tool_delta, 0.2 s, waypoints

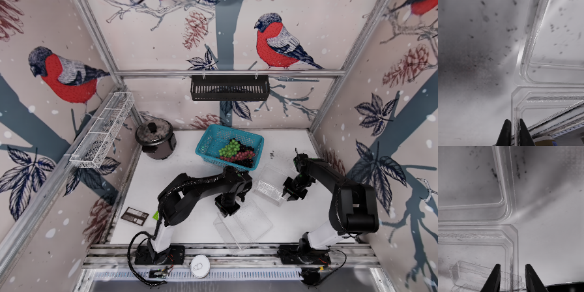R 322 821 361, -26 96 -11, 75 13 -65, 23. L 24 834 282, -12 96 -26, 67 -12 -73, 5. Camera 880, 0 77 64, 100 0 0

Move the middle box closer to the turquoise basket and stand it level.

R496500510498496501478 L484473500499500498497
